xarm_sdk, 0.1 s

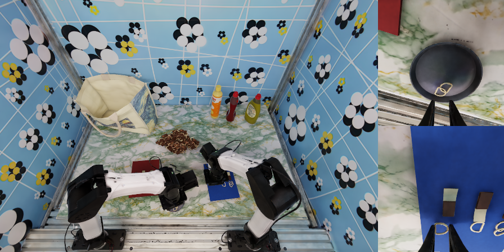R 234 -168 27, 1 2 -100, 14 -99 -2, 16. L 133 12 46, 0 -1 -100, 42 -91 1, 18. Camera -120 -60 886, 63 1 -77, 1 -100 -1
right.set_servo_cartesian([234.4, -168.1, 27.5, -179.1, -0.4, 8.2])
right.set_gripper_position(150)
left.set_servo_cartesian([132.9, 12.3, 45.6, 179.5, 0.4, 24.6])
left.set_gripper_position(169)

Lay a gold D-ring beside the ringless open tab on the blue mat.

right.set_servo_cartesian([231.1, -176.3, 20.0, -180.1, 0.2, 7.3])
right.set_gripper_position(105)
left.set_servo_cartesian([130.9, 12.9, 43.7, 180.3, 0.2, 25.2])
left.set_gripper_position(166)
